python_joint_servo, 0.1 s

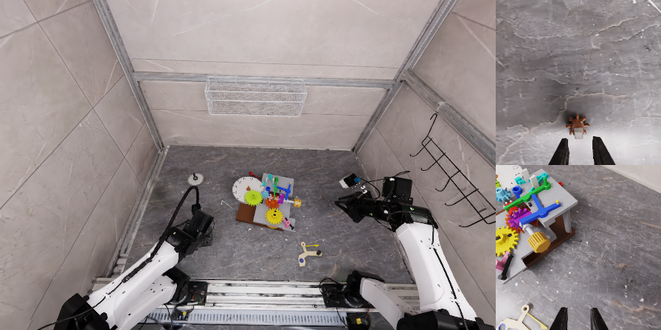R joints -12 56 52 -51 -34 -39, 259 -264 222, 59 45 -67, 61 -79 1, 20. L joints -29 48 24 -43 -14 -35, 185 244 70, 46 0 -89, 12 -99 7, 21. Camera -119 83 849, 65 -1 -76, 1 -100 3
right.servo_j([-0.203, 0.979, 0.910, -0.887, -0.588, -0.681])
right.gripper.move(0.020)
left.servo_j([-0.501, 0.830, 0.426, -0.746, -0.238, -0.607])
left.gripper.move(0.021)

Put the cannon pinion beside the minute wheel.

left.servo_j([-0.500, 0.851, 0.374, -0.679, -0.235, -0.603])
